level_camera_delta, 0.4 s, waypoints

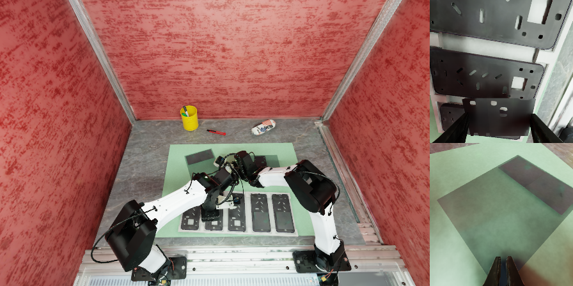R 12 865 471, -72 61 32, 39 -1 92, 4. L -30 804 270, 2 100 2, 11 2 -99, 67. Camera 883, -1 79 61, 100 2 0

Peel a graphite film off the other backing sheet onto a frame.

R502508497497501497499 L519523491504517497497
